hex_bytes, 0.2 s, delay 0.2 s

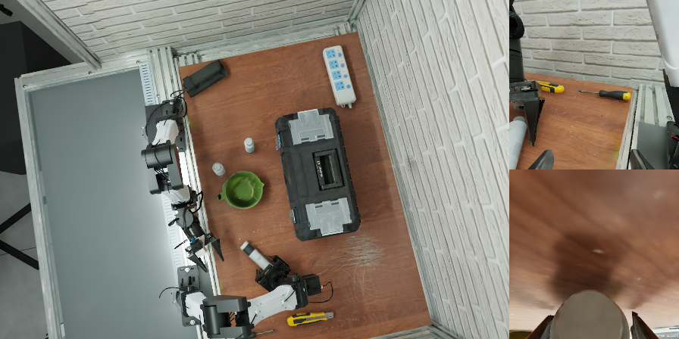R 29 1310 -165, -38 87 32, -66 -1 -75, 58. L -144 1229 -146, 54 -1 -84, -84 0 -54, 60. Camera 1332, -1 99 13, 100 1 0

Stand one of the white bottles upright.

8057FC7FF8008008006148008008008008008005CA
